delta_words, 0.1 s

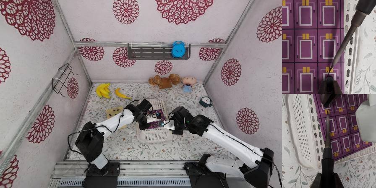R 184 713 338, -32 87 38, 4 -38 92, 15. L 53 760 362, 41 91 8, 18 1 -98, 9. Camera 886, 0 77 64, 100 -1 0

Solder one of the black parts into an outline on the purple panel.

R right 2 up 2 tipaway 0 close 15 L up 4 tipaway 0 open 12
